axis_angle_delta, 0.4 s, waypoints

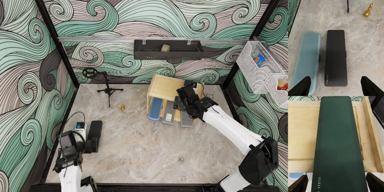R 393 -172 226, 68 -18 -72, -25 -97 1, 95. L 233 354 123, 72 1 -69, 1 -100 0, 85. Camera -121 67 899, 64 -1 -76, 0 -100 1

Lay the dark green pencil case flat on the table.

right rotation: -0.43 0.20 -0.88 0.1; gripper: 2.7
left position: 0.1 0.0 0.0; rotation: -0.03 -0.94 -0.34 0.5; gripper: 8.6
